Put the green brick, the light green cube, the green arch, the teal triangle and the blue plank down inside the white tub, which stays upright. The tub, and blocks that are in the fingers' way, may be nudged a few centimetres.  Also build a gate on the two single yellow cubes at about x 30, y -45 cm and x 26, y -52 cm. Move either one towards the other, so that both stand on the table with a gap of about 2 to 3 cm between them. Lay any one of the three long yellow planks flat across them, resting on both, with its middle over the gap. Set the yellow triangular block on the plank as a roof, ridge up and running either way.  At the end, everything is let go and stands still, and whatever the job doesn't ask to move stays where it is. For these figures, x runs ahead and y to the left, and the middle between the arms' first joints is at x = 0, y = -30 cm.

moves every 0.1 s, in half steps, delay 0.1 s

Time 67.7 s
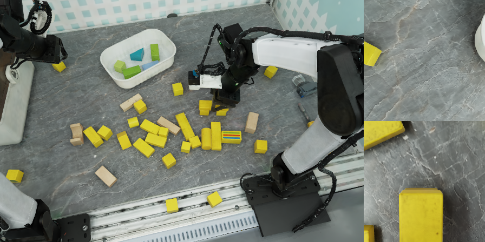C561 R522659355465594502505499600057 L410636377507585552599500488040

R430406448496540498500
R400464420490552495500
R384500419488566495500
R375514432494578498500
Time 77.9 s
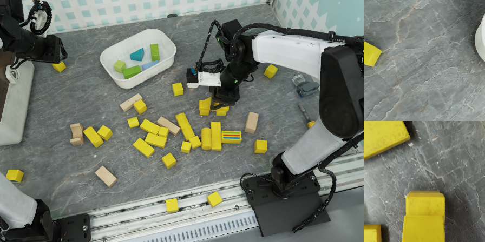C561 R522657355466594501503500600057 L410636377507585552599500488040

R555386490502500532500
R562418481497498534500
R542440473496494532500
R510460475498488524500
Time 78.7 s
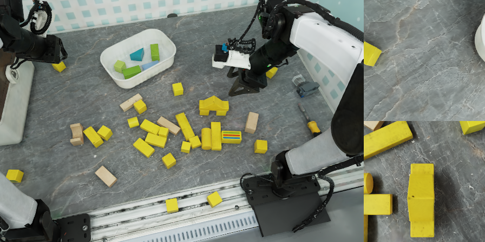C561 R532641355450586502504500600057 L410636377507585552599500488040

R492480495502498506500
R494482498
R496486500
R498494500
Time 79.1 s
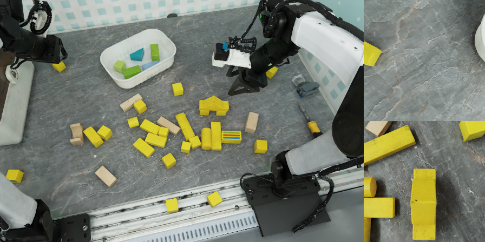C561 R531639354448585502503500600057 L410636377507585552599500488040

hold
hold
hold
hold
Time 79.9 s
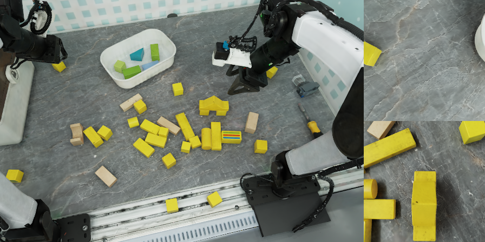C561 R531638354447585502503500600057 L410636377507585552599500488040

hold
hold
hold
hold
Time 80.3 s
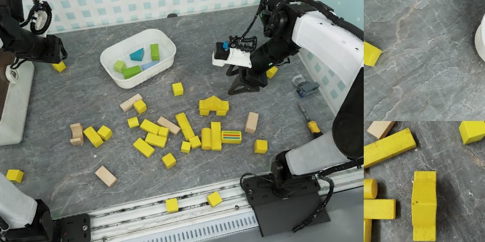C561 R531638354447585502503500600057 L410636377507585552599500488040

hold
hold
hold
hold
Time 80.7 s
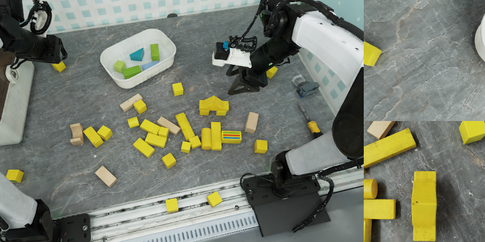C561 R531638354447585502503500600057 L410636377507585552599500488040

done
